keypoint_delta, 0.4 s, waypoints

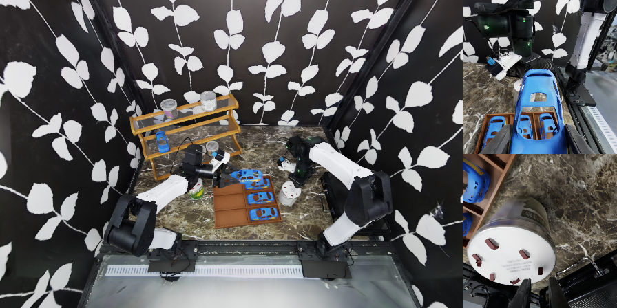R 304 746 406, 10 99 -8, 73 -2 68, 18. L 26 640 385, 99 11 -10, -8 -15 -98, 50. Camera 873, 1 79 61, 100 -1 0

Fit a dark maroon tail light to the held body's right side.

R499517506511497488505498481 L500500500503507541496494457
